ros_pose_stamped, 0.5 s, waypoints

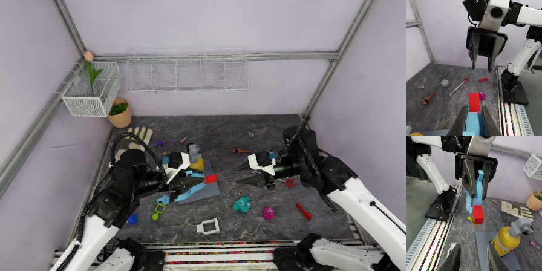R 164 -42 361, -3 95 -31, 98 9 18, 34. L 161 72 362, 19 -97 -16, -98 -19 -1, 16. Camera -110 67 878, 63 -2 -77, -2 -100 0
right_pose: {position: {x: 0.1637, y: -0.0420, z: 0.3610}, orientation: {x: -0.506, y: -0.631, z: -0.448, w: 0.382}}
right_gripper: {position: 0.0337}
left_pose: {position: {x: 0.1609, y: 0.0718, z: 0.3622}, orientation: {x: 0.586, y: -0.486, z: 0.502, w: 0.410}}
left_gripper: {position: 0.0157}

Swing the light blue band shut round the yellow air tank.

right_pose: {position: {x: 0.1679, y: -0.0274, z: 0.3580}, orientation: {x: -0.581, y: -0.605, z: -0.341, w: 0.424}}
right_gripper: {position: 0.0459}
left_pose: {position: {x: 0.1535, y: 0.0899, z: 0.3536}, orientation: {x: 0.359, y: -0.610, z: 0.686, w: 0.170}}
left_gripper: {position: 0.0000}
